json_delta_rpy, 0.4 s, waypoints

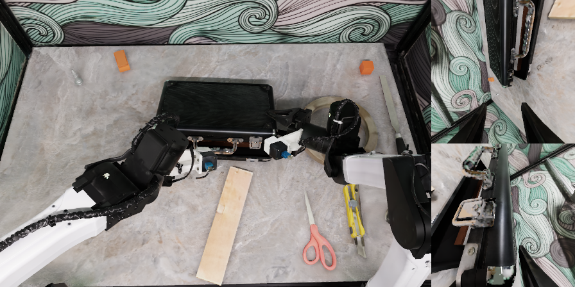R 429 -128 96, 52 80 -30, 49 0 87, 46. L 321 116 191, 74 -4 -67, -67 4 -74, 53. Camera -1 7 840, 45 0 -89, 0 -100 0

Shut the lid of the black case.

{"right": {"position": {"x": -12.3, "y": -1.1, "z": -4.6}, "rotation": {"roll": -6.3, "pitch": -10.4, "yaw": 3.6}}, "left": {"position": {"x": 0.1, "y": 0.0, "z": 0.0}, "rotation": {"roll": 0.0, "pitch": 0.0, "yaw": 0.1}, "grip": 0.58}}
